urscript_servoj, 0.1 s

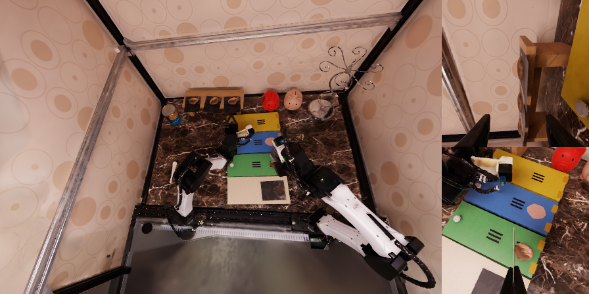R joints 45 64 63 -49 9 10, 249 -130 228, 57 29 -77, 45 -89 0, 2. L joints -36 121 58 59 -36 89, 489 80 140, 100 2 -6, -6 2 -100, 60. Camera 0 0 962, 37 15 -92, 5 -99 -14
servoj([0.7839, 1.1123, 1.0911, -0.8564, 0.1579, 0.1705]) # right
rq_move(250) # right
servoj([-0.6294, 2.1171, 1.0102, 1.0365, -0.6357, 1.5462]) # left
rq_move(95) # left

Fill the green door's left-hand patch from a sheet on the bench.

rq_move(255) # right
servoj([-0.6273, 2.1287, 1.0144, 1.0436, -0.6332, 1.5484]) # left
rq_move(94) # left
